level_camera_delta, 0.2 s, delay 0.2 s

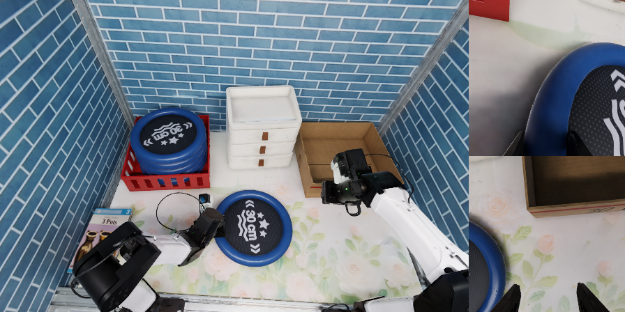R 334 705 394, 2 92 40, 100 0 -6, 49. L -39 852 373, 27 67 69, 94 -34 -4, 35. Camera 885, 2 79 62, 100 -3 0

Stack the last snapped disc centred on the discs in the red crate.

R500500500500500500501 L504483502500502500465
